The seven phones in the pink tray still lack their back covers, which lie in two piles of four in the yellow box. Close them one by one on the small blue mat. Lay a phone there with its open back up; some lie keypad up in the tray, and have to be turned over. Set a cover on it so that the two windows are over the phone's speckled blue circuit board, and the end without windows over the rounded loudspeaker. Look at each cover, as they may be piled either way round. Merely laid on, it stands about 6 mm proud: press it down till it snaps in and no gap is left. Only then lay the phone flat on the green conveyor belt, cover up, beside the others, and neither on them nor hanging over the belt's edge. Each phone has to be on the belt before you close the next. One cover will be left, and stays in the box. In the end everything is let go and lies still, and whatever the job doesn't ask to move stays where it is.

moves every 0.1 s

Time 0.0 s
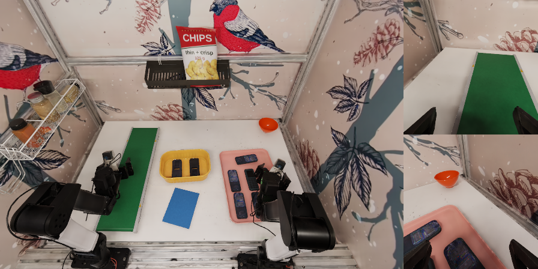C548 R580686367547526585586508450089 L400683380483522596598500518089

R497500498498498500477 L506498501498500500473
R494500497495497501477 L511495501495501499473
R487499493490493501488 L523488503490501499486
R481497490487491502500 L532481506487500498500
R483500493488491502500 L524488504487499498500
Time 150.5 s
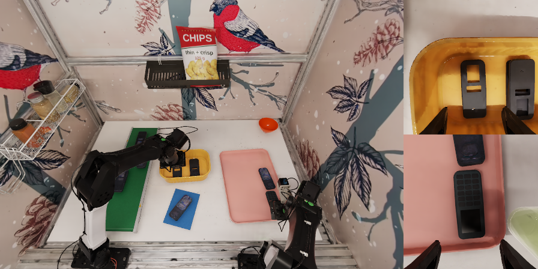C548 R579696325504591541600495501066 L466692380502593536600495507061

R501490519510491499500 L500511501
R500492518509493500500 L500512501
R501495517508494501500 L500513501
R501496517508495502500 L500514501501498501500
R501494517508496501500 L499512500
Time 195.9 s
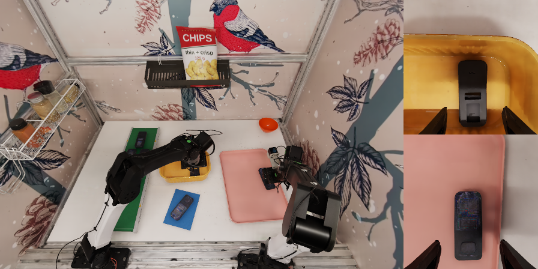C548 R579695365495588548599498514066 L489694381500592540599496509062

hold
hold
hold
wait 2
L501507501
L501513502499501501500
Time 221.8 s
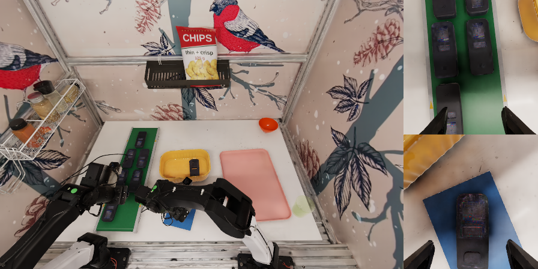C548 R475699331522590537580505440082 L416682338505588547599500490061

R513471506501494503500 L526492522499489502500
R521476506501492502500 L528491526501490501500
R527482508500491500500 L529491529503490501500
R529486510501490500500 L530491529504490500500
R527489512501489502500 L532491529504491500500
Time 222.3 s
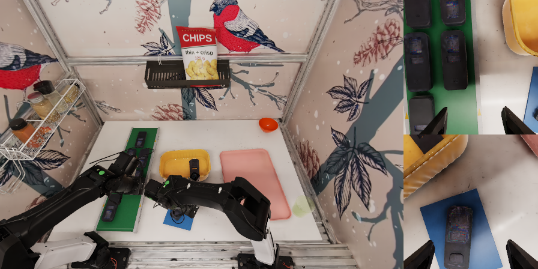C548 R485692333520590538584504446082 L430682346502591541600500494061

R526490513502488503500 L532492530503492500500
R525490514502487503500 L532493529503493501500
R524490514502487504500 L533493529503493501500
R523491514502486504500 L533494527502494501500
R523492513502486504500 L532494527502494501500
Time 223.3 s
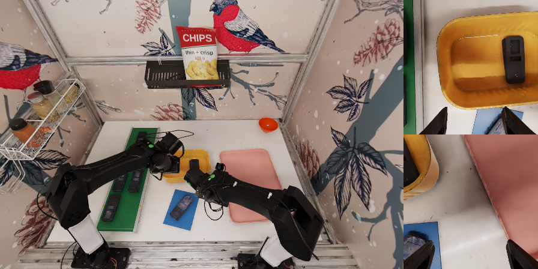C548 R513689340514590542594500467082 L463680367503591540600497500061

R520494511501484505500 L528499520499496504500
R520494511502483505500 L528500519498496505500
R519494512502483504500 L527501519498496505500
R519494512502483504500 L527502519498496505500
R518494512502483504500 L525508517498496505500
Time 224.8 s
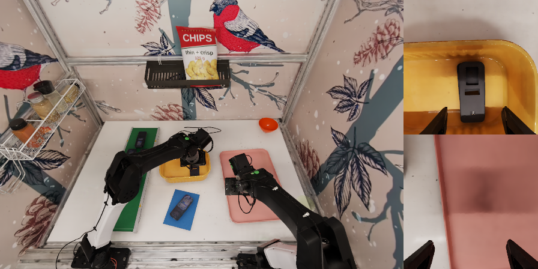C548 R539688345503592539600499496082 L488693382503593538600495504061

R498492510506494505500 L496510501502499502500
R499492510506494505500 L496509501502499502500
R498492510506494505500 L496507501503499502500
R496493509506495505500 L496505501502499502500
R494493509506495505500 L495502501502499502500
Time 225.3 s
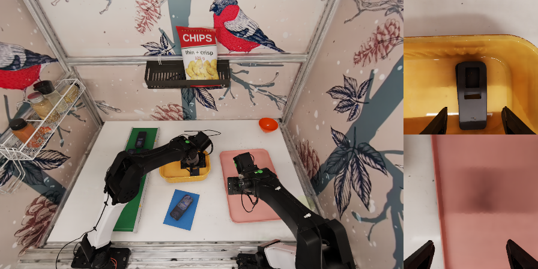C548 R541688346502592539600498498082 L489697382504592538600494504061

R493493508506496506500 L496499501502499502500
R493493509506496506500 L495499500502499503500
R493493509506497505500 L494499499501499503500
R492493509506497505500 L494499499501499503500
R493493508506498504500 L494499499501499503500
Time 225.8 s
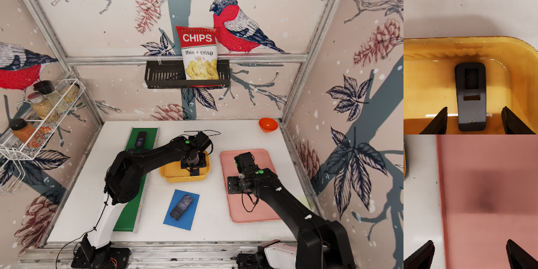C548 R540687347499591541600501500082 L489697382504592539600495504061

R495495506504498503500 L495498500501499503500
R498498503502499502500 L496498500
L497497500
L499497500
L500497500
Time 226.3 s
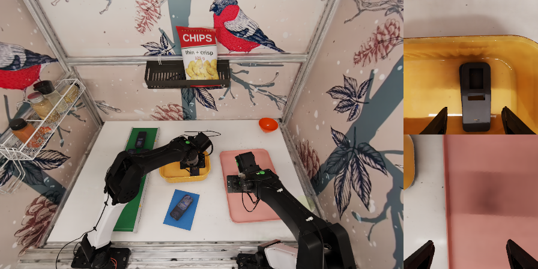C548 R539686348496590544600503502082 L487697382501592539600497504061

L501497500
L501497501
L502497501
L502497501
L502497501
L502497501
L502497501
L503504501
L505510500500502500500
L505510500
L504514500499502501500
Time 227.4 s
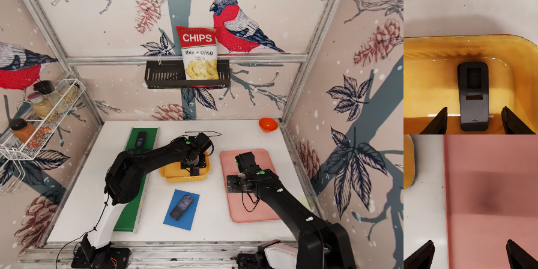C548 R539686348496590544600503502082 L488697382501592540600497504061

L502518500498502502500
L501519500498502502500
L501521500498502502500
L501525500497502503500
L500527500497502503500
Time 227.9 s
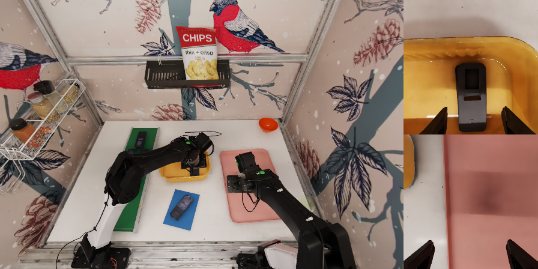C548 R539686348496590544600503502082 L489697382502591541600496504061

L499529499496502504500
L499531499496502504500
L499530499496502504500
L499527499496502504500
L499524499497502503500
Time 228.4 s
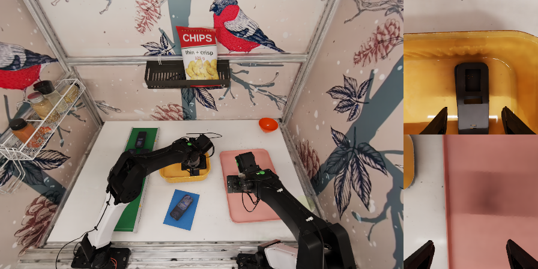C548 R539686348496590544600503502082 L489700382501592539600497504061

L500521499497502503500
L500520499497502503500
L499520499497502503500
L499518499497501502500
L500511499
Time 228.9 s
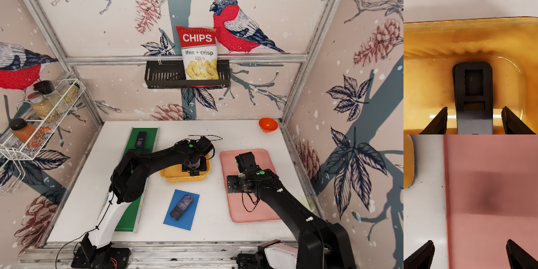C548 R539686348496590544600503502082 L488705382499593537600500503061

L500504500
hold
hold
hold
hold
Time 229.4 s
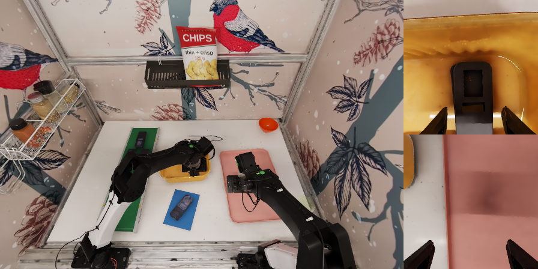C548 R539686348496590544600503502082 L489705382499593537600500502061

hold
hold
L500501498500500500495
L500501497499500500495
L499501497
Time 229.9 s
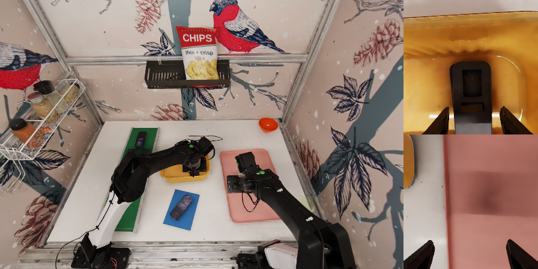C548 R539686348496590544600503502082 L489705382500593537600499502057

L498501498
L498501498
L498501498
L498501498
L498501498
L498501498
L498501498
L498501498
L498500499
hold
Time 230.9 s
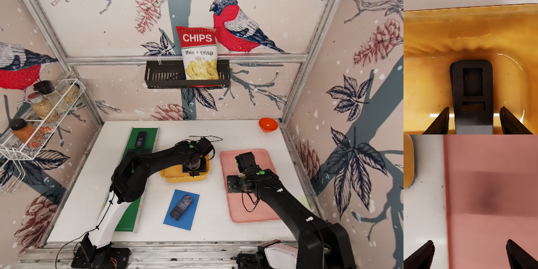C548 R539686348496590544600503502082 L489706381500593536600500502057

hold
hold
L500499500500500500480
L500499500500500500480
L500499500500500500490
L500499501500500500492
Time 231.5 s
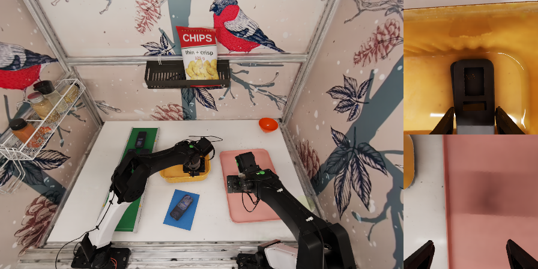C548 R539686348496590544600503502082 L489706381499593536600500502046

L500499500500500500492
L501499500500500500492
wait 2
L502493502502500498490
L503486503503500497490
L502479503503500497490
L502472503504500496490
L496457503503500497490
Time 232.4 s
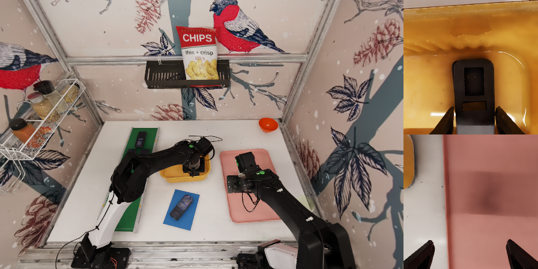C548 R539686348496590544600503502082 L488704381499594535600500502046

L491444503503500498490
L484431497502502499490
L477425492502504500490
L475443477501510501490
L479463466501514501490
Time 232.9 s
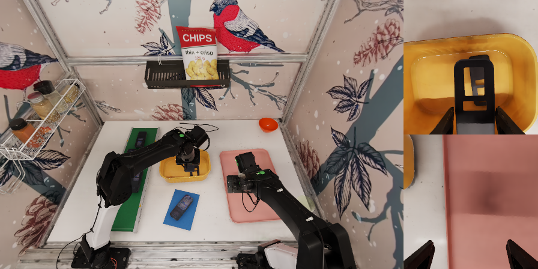C548 R539686348496590544600503502082 L482684377501593537600500498046

L483483458500517501490
L489494457500519500490
L497496459502520498490
L500493462503520496490
L501490464504520495490
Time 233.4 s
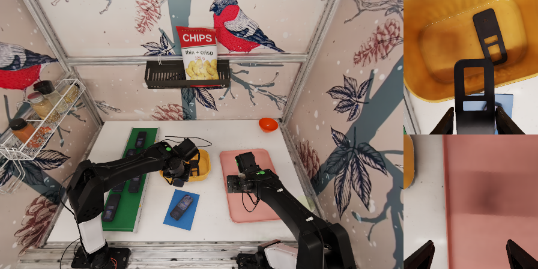C548 R539686348496590544600503502082 L474684357504595532597503477046

L500490464504520495490
L499492463504519495490
L499498463503519496490
L500504464503519496490
L501509466503518496490
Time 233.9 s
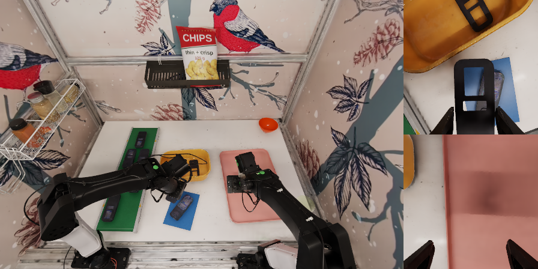C548 R539686348496590544600503502082 L470685340512595530589503455046

L503505478503513496490
L507508487503510495490
L509510494503508494490
L508514493503507495490
L508512493503507495490
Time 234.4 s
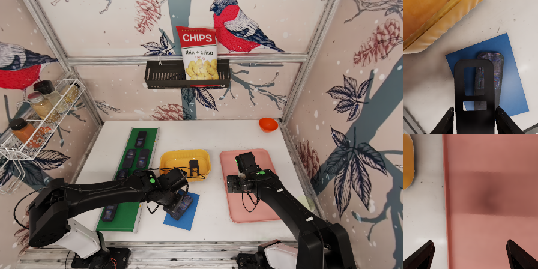C548 R539686348496590544600503502082 L468693333515595528584503446046

L510507496503506494490
L510502499503505494490
L510500500503504494490
L509500499503504495490
L508502498503504496490
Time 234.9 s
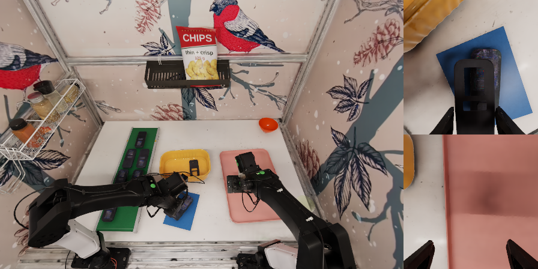C548 R539686348496590544600503502082 L469696331517595527582502442046

L507503498503504496490
L507503499503503496490
L507501500502503496490
L507498501502502496490
L507497502502502496490
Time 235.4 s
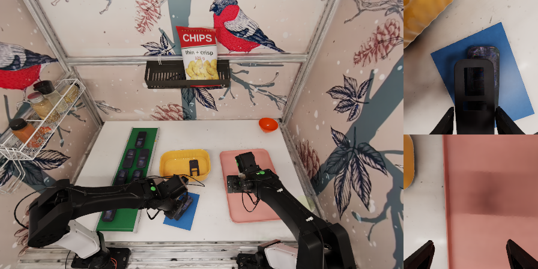C548 R539686348496590544600503502082 L470698330519594528581501441046

L506497501502502497490
L505497501502502497490
L505497501502502497490
L504497501502501497490
L504497501
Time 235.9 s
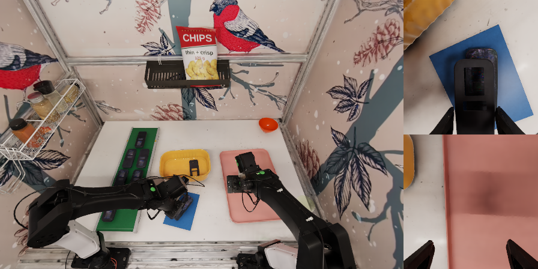C548 R539686348496590544600503502082 L470698330521594529580501440046

L503497501
L501498500
L500500500
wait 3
L503502501
L506503502500500499490
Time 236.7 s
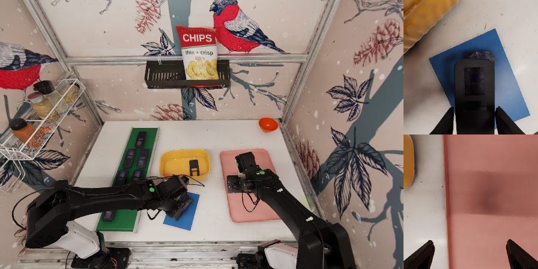C548 R539686348496590544600503502082 L471697331522593530580500440046

L509504503501500498490
L510506504
L510507504501499498490
L510509504
L509508503
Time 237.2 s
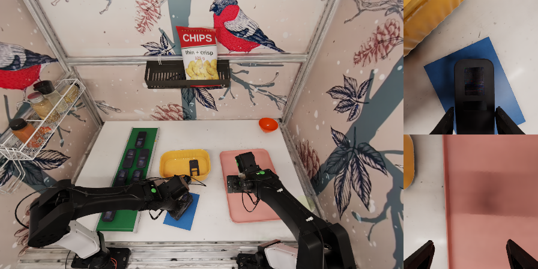C548 R539686348496590544600503502082 L474698331526592531579498439046

L506507503
L504505503
L503503503
L502503503
L502503503
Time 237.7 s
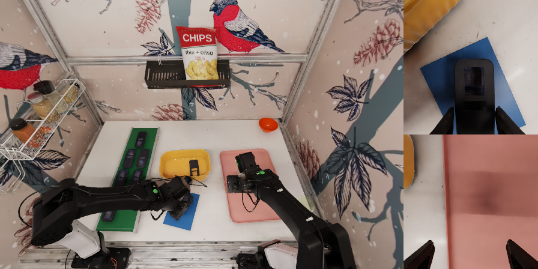C548 R539686348496590544600503502082 L475699331525592531579498439046

L502502503
L502500503
L503497503
L502497503
L501498502
